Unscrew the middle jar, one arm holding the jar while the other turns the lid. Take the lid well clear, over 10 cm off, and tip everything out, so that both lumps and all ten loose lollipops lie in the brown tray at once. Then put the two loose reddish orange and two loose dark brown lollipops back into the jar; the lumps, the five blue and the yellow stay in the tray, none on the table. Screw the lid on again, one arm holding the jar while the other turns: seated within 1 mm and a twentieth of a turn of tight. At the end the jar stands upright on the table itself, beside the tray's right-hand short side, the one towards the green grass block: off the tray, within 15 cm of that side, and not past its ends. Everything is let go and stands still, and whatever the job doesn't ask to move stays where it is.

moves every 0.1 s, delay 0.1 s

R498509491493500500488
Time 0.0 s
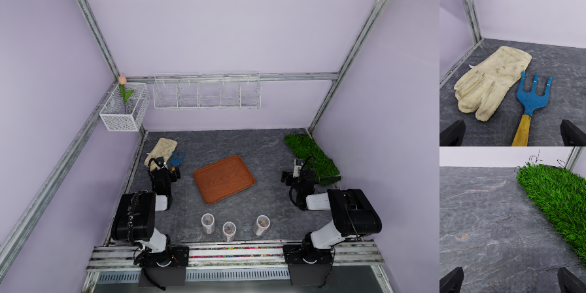C551 R597709379507542590600496494094 L429700378478532592597500523094

R496519482486501500488
R491519470480500499494
R485514462478500499500
R481505453476500498500
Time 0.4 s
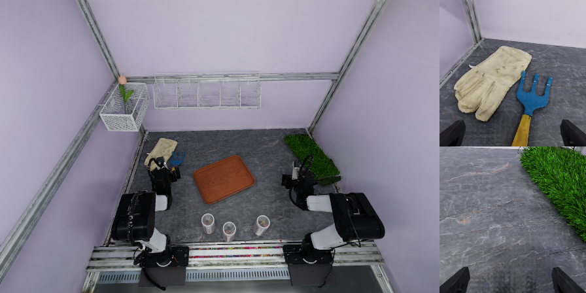C551 R595713374506553585600495496082 L429700378478532592597500523094

R479501446473501496500
R476488442473501495500
R474478439473501495500
R471468439475500495500
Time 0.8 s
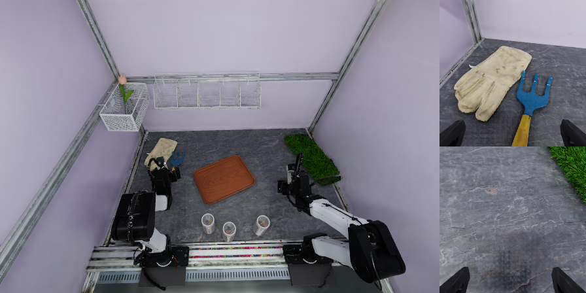C551 R584708361502568573600493503082 L429700378478532592597500523094

R469464439476500495500
R467463440477499495500
R466461441478499496500
R464462443478498497500
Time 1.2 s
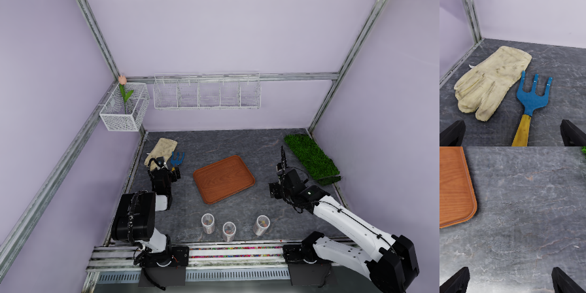C551 R567692347495580560599494515082 L429700378478532592597500523094

R461463446478498497500
R456471447478497498500
R450477446478495500500
R446491444477493501500
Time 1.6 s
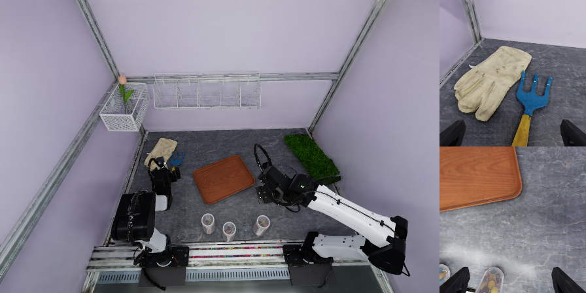C551 R547679332489589544596499527082 L429700378478532592597500523094

R443499443477492501500
R447507445478492501500
R449510448479491500500
R458510455482492500500
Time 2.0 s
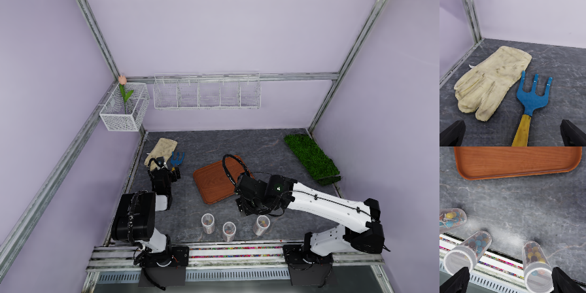C551 R527679316483596523592507538082 L429700378478532592597500523094

R462508461485493499500
R471505468488494499500
R476504474491495499500
R485502482494497498500
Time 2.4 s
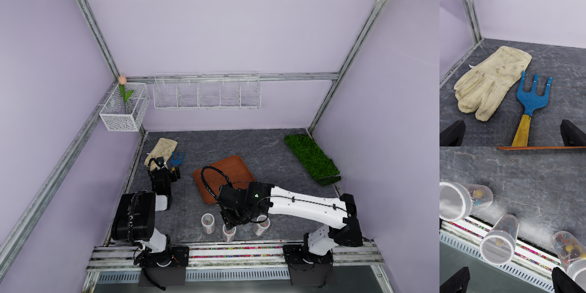C551 R514683305483598507589512544082 L429700378478532592597500523094

R490501488496498498500
R495499492498499498500
R500498495
R502497496
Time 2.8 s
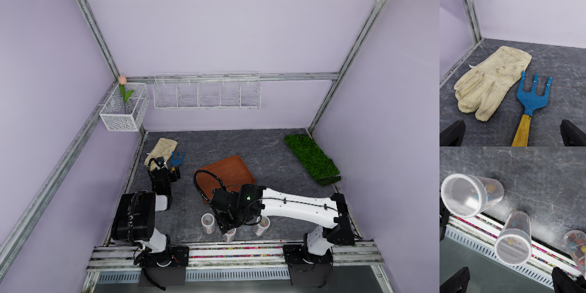C551 R510684302483598504588514546082 L429700378478532592597500523094

R502497496
R502497496
R503497496
R503498497
R503500498
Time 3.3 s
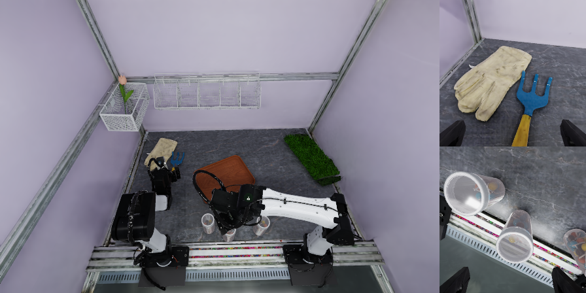C551 R510683301483599503588514546082 L429700378478532592597500523094

hold
hold
hold
hold
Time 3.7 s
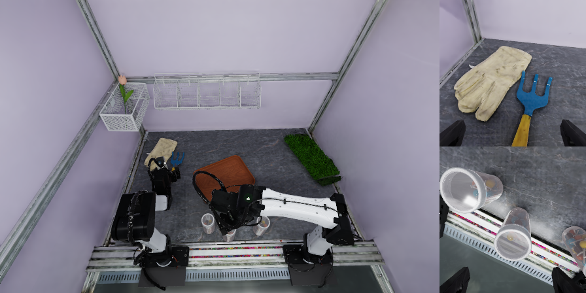C551 R511684301485599503588512546082 L429700378478532592597500523094

hold
R499505500499500498500
R499511499499501495500
R498522498498501491500
R498530497497501488500
R499530498497500489500
R500525500498500491500
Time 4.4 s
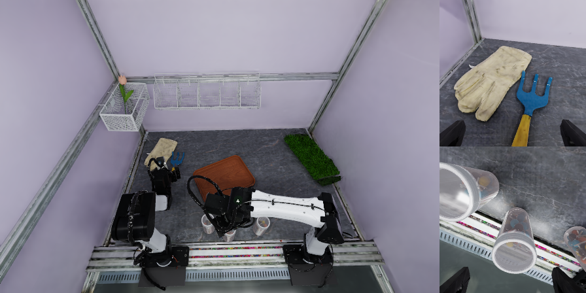C551 R509691300494600501589505545082 L429700378478532592597500523094

R501516500499500494500
R501510500499500496500
R501506500
R502503500
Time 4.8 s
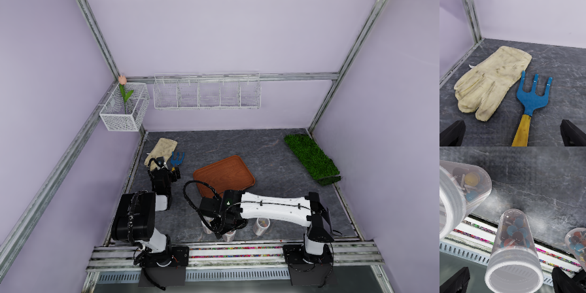C551 R509696300500600499589500545082 L429700378478532592597500523094

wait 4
R502500498
R503500497
R503500497500500499460 L508499499500506501500
R503500497500500499460 L516498498501513503500
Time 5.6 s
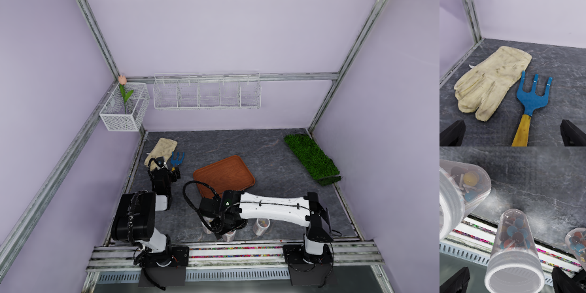C551 R509697300501600499589500545073 L429700378478532592597500523094

R510495497499500496479 L527498492501521504500
R515489496499501494487 L533496486502527506500
R518477496499502493487 L541493478503535508500
R516467497499504494487 L548492472503541509500
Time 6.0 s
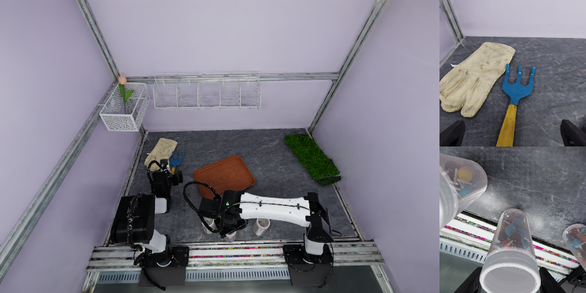C551 R511695300504600499589497545056 L436702375495534594600502505094

R513460503500511498490 L556496461503547509500
R513460507500517501490 L561502452501552509500
R510469517499523508490 L561505445500555509500
R506474526499527515490 L560505441500556508500
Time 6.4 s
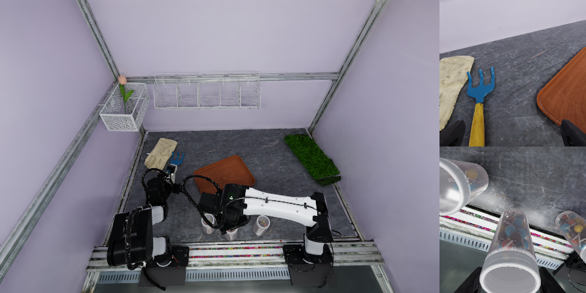C551 R511685300502600498593499537056 L449699366531532590593510464094

R498478538498528526490 L557504439501554507500
R489480545499527535490 L555502438501553507500
R480484550500524543490 L550494444503551507500
R472486555501520549490 L547488447505549507500
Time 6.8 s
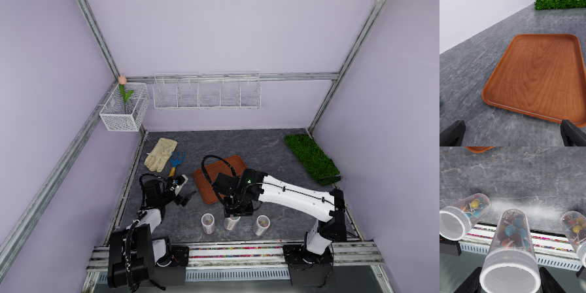C551 R514681311483598497598517508056 L464700351567536565563518425094

R472488557502519551490 L543487456505544506500
R475487558503518551490 L540488461504539506500
R480488553504517546490 L535491476503530505500
R484487549505516542490 L532492488503522504500
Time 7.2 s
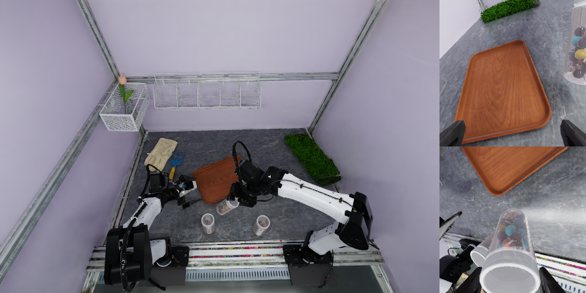C551 R514687327449586503584551482056 L476695343584540536525529408094

R488488540505513534490 L529495496502514501500
R492489533505511528490 L527498502502508500500
R496491523505508519490 L521502500500505499500
R501495515504506512490 L516504497498504499500
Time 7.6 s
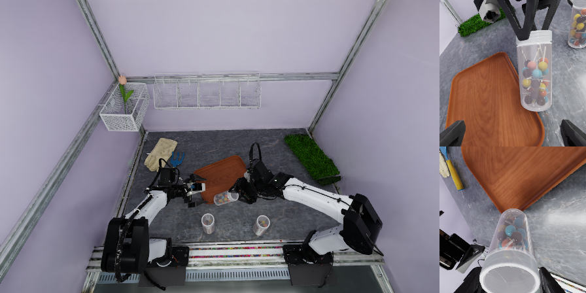C551 R515694336433573511567566467056 L486694341588541522508533406094

R499490510505503510490 L509505496497502499500
R497485508506501509490 L504505496496500500500
R495482508507500509490 L501504496496500500500
R496482508507500508490 L501504496496500500500
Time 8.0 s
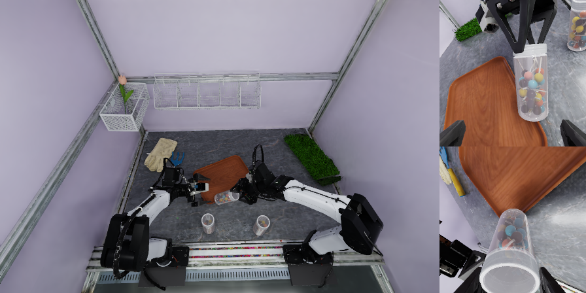C551 R516696338431572512564567463056 L489694341589541520506534406094

R496483507507500507490 L501504495497500500500
R497483506506500507490 L501504495496500500500
R496485506506500506490 L500504496497500500500
R496488505504500505490 L500502497
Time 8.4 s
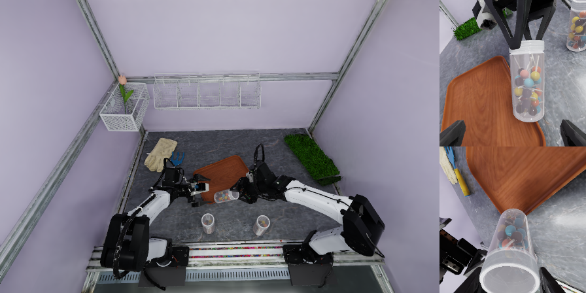C551 R516695338430570514562570464056 L489694341589541520506533406094

R497494503503500503490 L500502497
R499499501 L500502497
L500501498
hold
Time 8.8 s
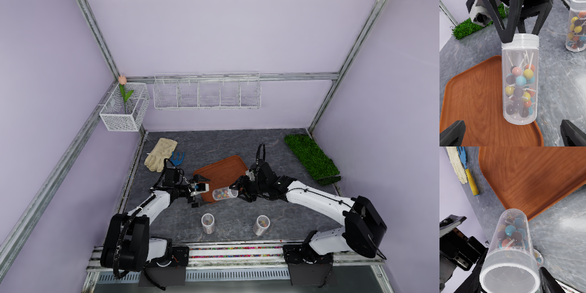C551 R515692339427566517559574467056 L489695340589541520507531405094

hold
hold
hold
L505496509504498499500
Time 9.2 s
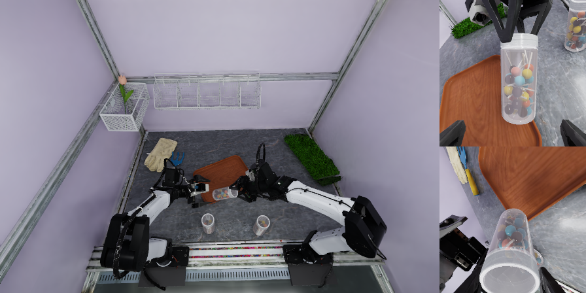C551 R515692339427566517559574467056 L489695340589541519506531405094

L510494519507495498500
L521498521508495496500
L529502521508494495500
L533509514505496496500
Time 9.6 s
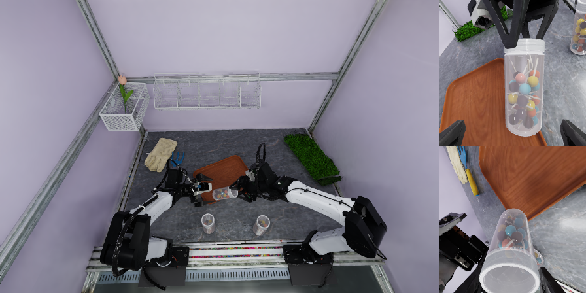C551 R515692339427566517559574467056 L494696342589539521508533406094

L533511512505497497500
L527509510504498498500
L522509508502498499500
L514506506502499500500
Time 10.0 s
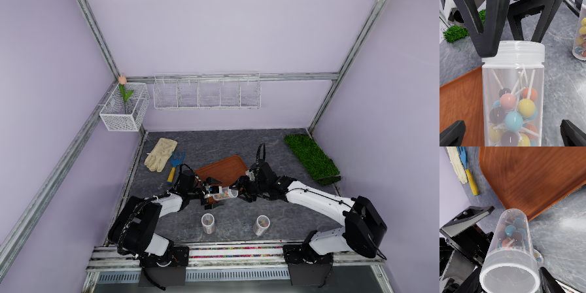C551 R515692339427566517559574467056 L504703341590539518506530405094

L509505503502500500500
L504501505
L502498506503499500500
L502497506503499499500
